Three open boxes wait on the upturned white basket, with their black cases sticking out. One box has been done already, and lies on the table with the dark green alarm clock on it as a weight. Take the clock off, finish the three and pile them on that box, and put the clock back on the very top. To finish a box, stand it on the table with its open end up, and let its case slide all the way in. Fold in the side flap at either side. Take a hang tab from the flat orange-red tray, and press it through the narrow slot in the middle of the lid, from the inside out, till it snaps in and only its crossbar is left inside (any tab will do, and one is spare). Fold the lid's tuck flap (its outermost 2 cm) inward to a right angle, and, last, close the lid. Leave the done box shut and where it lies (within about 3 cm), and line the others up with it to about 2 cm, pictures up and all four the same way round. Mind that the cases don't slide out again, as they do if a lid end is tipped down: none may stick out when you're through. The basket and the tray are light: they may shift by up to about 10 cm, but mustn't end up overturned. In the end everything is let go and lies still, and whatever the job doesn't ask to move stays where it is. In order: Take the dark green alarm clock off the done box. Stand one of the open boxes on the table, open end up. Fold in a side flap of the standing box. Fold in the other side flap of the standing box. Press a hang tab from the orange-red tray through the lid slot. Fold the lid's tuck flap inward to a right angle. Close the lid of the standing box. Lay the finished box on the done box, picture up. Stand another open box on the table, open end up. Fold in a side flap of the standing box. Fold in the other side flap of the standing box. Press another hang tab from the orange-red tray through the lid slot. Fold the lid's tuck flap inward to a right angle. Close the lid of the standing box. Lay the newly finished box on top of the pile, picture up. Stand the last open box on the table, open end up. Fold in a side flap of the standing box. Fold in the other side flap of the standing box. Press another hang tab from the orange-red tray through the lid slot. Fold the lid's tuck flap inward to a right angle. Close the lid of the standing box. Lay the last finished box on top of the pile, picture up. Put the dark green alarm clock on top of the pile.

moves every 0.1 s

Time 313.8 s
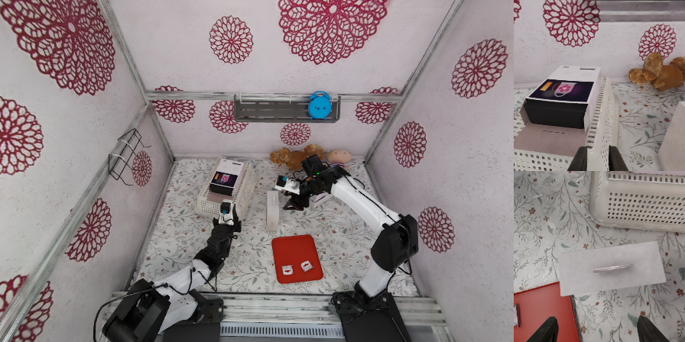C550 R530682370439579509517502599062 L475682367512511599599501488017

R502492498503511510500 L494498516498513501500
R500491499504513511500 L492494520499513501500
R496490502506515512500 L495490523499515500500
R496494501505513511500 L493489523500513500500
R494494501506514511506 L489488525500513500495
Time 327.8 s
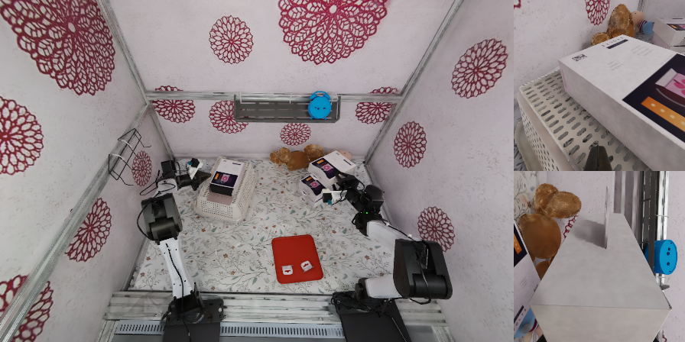C550 R583673398459507591498400507050 L444700420582529550552499415000

R499494498
R500498498
hold
hold
hold
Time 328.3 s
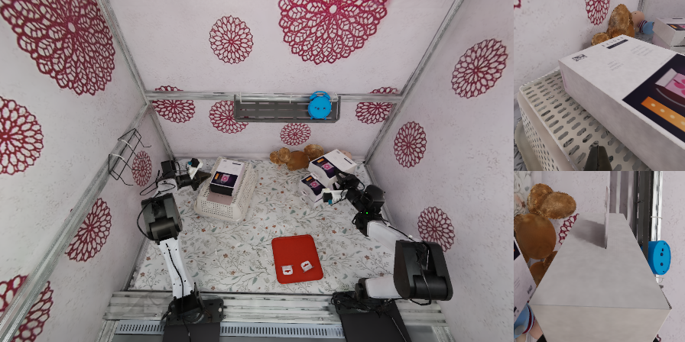C550 R582671397459506591498400505050 L444700420582529550552499415000

R501502500
R501503500
R500503500
R500503500
R500503500
R501503500
R501516499
R501529499
R501542498
R501551499
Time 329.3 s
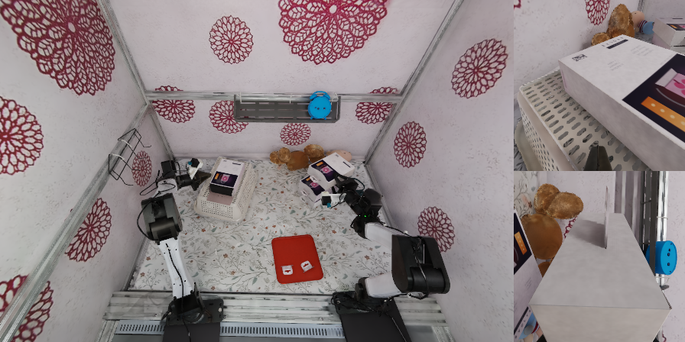C550 R582679397459507591498400506050 L444700420582529550552499415000

R501548499
R501540500
R501526500504500500500
R501516499505500500500
R500510498505500500500
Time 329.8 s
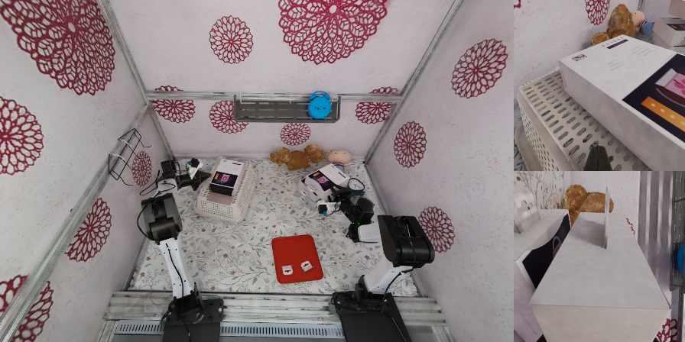C550 R582694397459508591498400508050 L444700420582529550552499415000

R500511498504500500500
R500517498
R501521498
R501517497
R500511497
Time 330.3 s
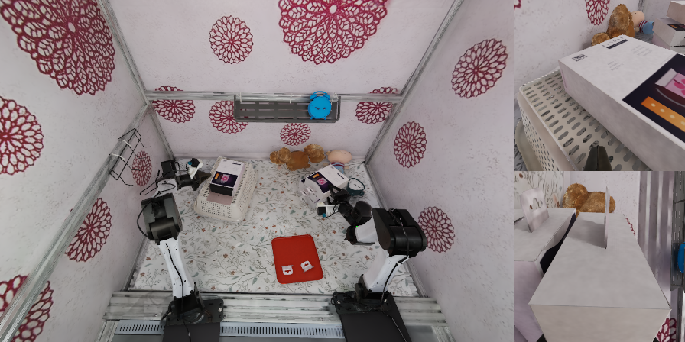C550 R583697397459506591498400505050 L444700420582529550552499415000

R500507497500500500519
R500507497499500500519
R500510497498500500513
R501515497496500500500
R501515497495500500500
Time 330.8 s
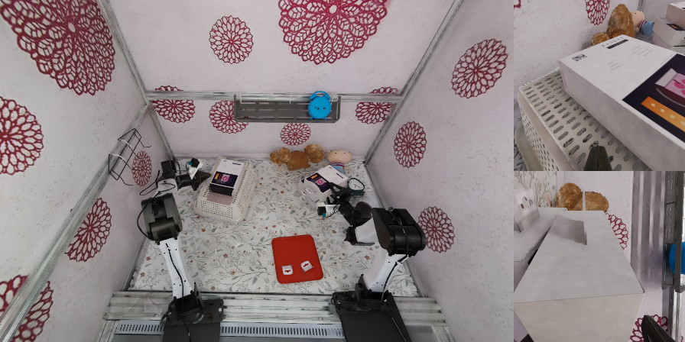C550 R583696397459503591498400502068 L444700420582529550552499415000

R500514498495500500500
R504509493497500500500
R508507488
R510506484
R509500486
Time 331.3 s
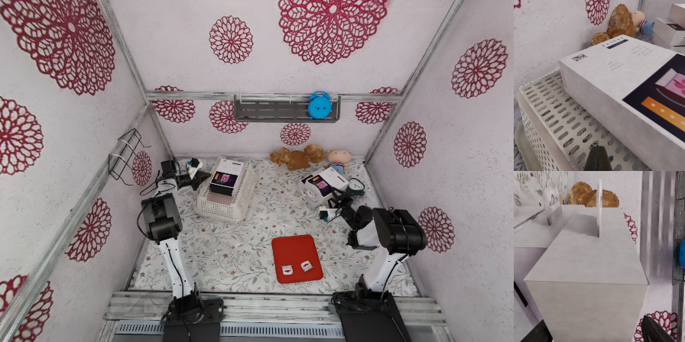C550 R585700393460506591498400506068 L444700420582529550552499415000

R506496488
R503494492
R502494493
R502496492
R503497491
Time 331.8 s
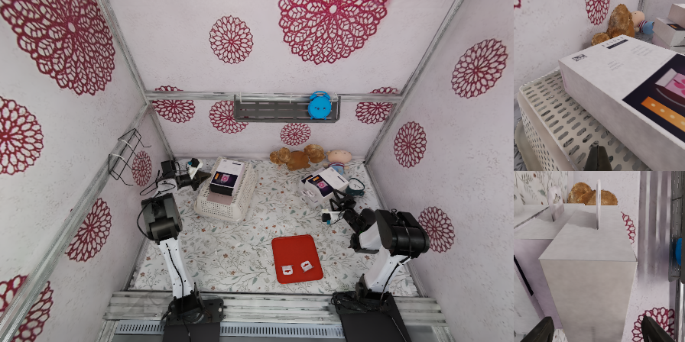C550 R587700390460506591498400505068 L444700420582529550552499415000

R505497491
R504497492
R502498495
R500498497
R499498498
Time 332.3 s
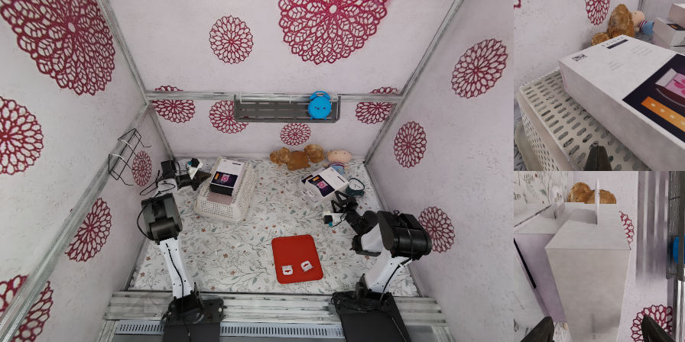C550 R588699388459505591498400505068 L444700420582529550552499415000

R500498498
R500499499
hold
hold
R500503499
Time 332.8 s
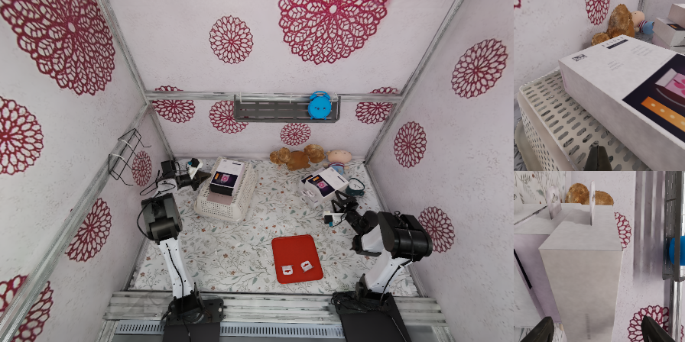C550 R588698388459504591498400504068 L444700420582529550552499415000

R500503500
R500502500
R500502500
hold
hold
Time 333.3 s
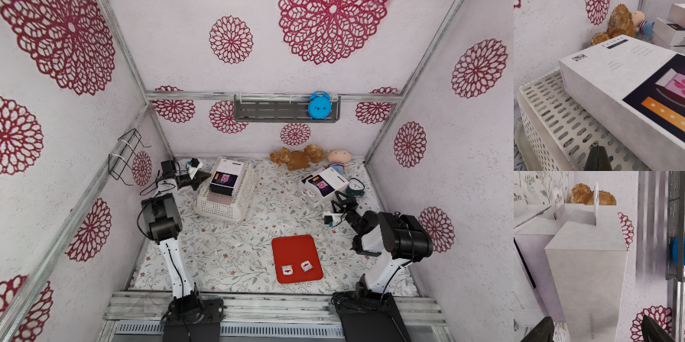C550 R588699388459506591498400505068 L444700420582529550552499415000

hold
hold
R503493502
R506487503
R508481505
R508479507
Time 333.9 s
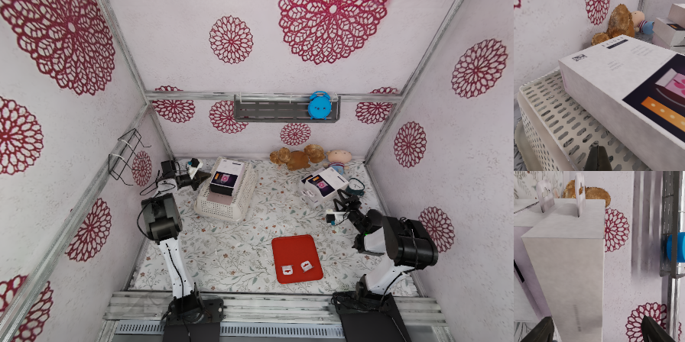C550 R590694388460504591498400504068 L444700420582529550552499415000

R502488513
R497497516
R493504519497499501500
R492506521497500501500
R490507521497500501500
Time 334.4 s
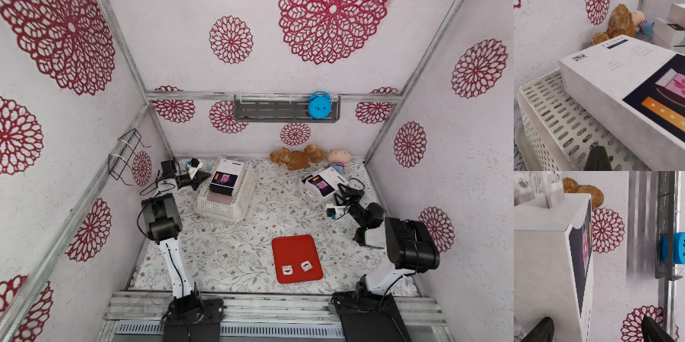C550 R589691393458504591498400504068 L444700420582529550552499415000

R493505520
R495504518
R498504514
R497504513
R497504513
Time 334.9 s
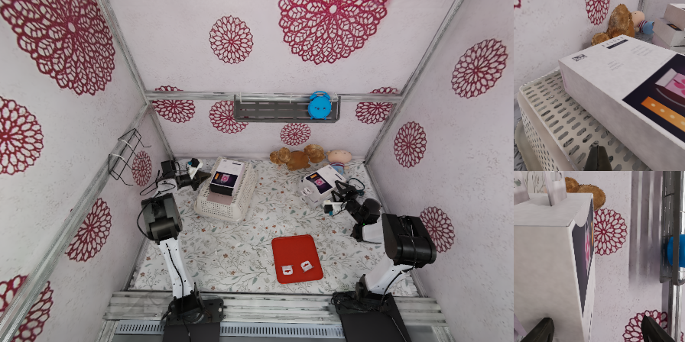C550 R588692397458505591498400504068 L444700420582529550552499415000

R496504514
R495504515
R496504512
R497503510
R499503508
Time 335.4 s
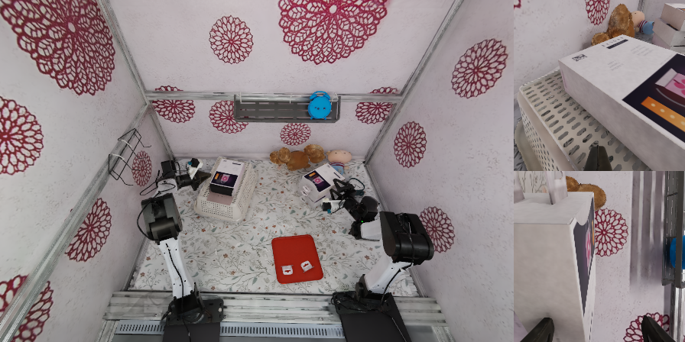C550 R587692399459505591497400505068 L444700420582529550552499415000

R499503507
R499503507
R499503507
R499503505
R499501503
